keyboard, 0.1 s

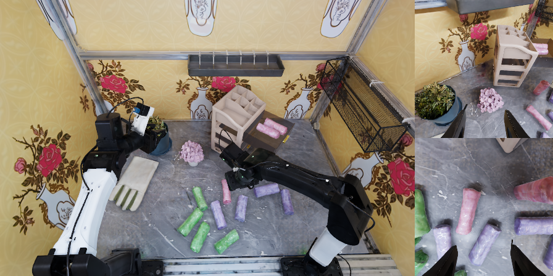R 127 748 422, -3 95 31, 96 -6 26, 61. L -165 541 503, 52 35 78, 83 0 -55, 45. Camera 885, 1 76 65, 100 -1 0

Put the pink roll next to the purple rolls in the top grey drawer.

R> a6 f18 s3 i1 e2 L> x1
